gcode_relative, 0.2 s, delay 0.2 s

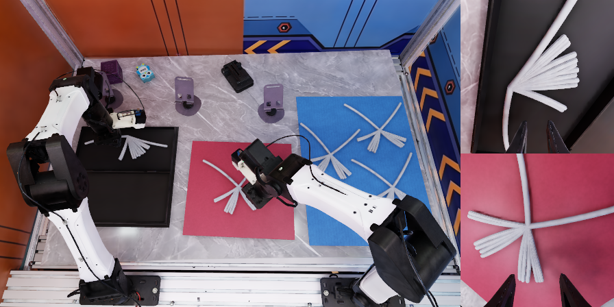R 252 -44 56, 13 22 -97, 68 -73 -8, 46. L 410 372 52, -6 -3 -100, -94 -34 7, 21. Camera 18 4 863, 40 3 -92, 1 -100 -2

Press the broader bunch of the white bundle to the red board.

T1 G91 G1 X1.6 Y-4.1 Z0.8 A2.6 B-0.5 C1.3 S35.0
T2 G91 G1 X-9.9 Y-18.5 Z0.8 A-1.6 B1.0 C5.8 S22.3
